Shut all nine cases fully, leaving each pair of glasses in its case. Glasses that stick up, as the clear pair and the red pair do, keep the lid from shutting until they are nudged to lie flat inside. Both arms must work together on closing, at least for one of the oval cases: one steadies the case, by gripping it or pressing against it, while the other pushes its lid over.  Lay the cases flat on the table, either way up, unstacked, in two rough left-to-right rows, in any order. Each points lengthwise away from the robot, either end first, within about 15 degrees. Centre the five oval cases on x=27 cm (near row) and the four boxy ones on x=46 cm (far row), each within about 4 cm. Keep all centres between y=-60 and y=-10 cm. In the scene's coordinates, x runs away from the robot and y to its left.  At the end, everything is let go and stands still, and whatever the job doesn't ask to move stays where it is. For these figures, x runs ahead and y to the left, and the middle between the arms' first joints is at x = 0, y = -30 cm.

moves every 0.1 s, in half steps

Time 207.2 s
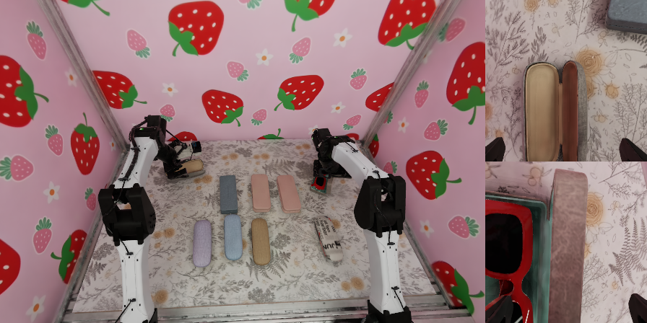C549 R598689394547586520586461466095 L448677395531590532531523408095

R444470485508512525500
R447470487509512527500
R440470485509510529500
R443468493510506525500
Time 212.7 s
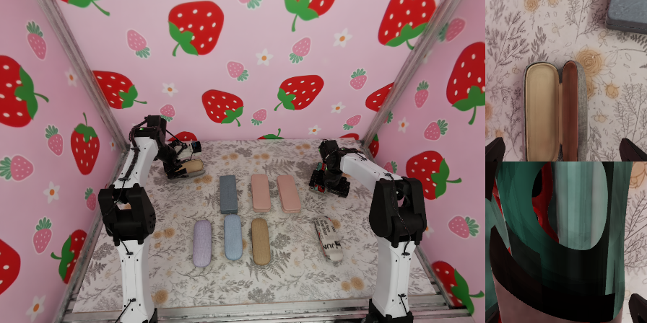C549 R590698381517597516589491456095 L448677395531590532531523408095

R492440519506498501500
R503430534507496493500
R517436537507496485500
R535462535505494469500
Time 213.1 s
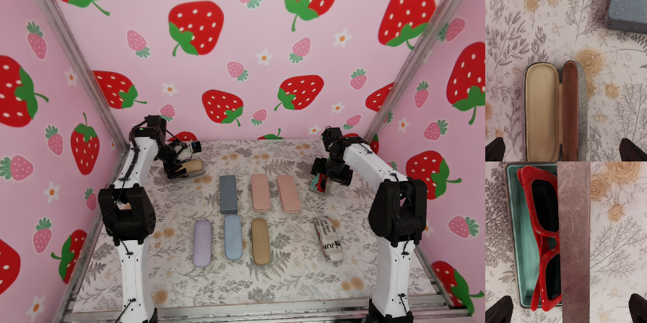C549 R591686389520595524589492455095 L448677395531590532531523408095

R545486534500494458500
R549500536500494452500
R544498538502492454500
R537496533502492460500
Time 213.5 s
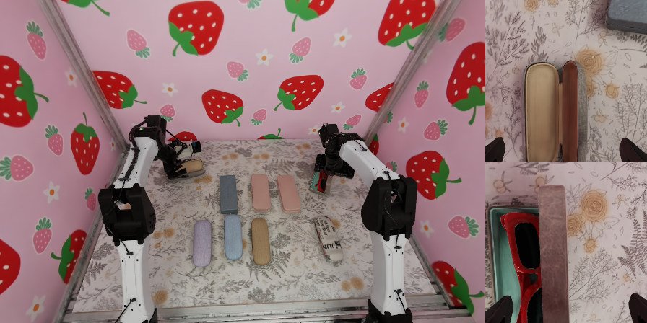C549 R597685395536590525587477456095 L448677395531590532531523408095

R524492524503492470500
R518492524504494476500
R514496523502494480500
R510500525504494482500
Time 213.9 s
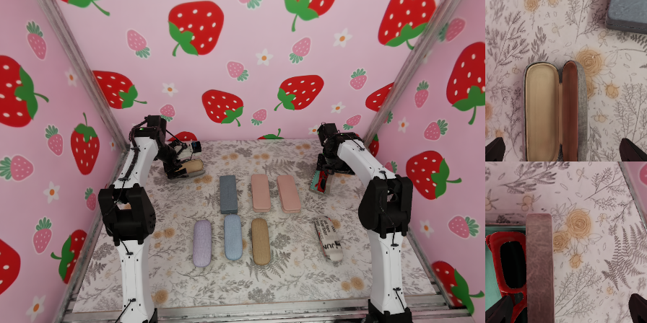C549 R602684398548584527584465459095 L448677395531590532531523408095

R508502523503494484500
R508502521503494484500
R504502522505494488500
R504502520505496488500
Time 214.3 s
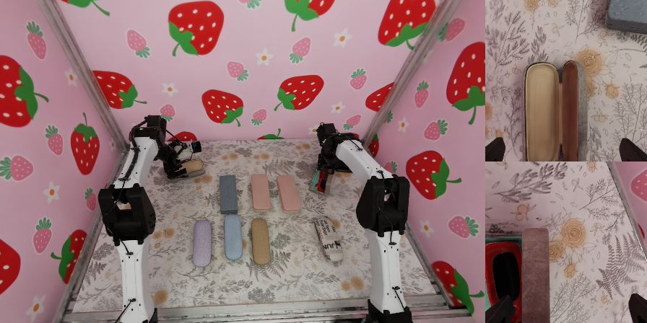C549 R604684400552580528583460460095 L448677395531590532531523408095

R504502522505496488500
R504504518503496490500
R499504516503496494500
R497502512
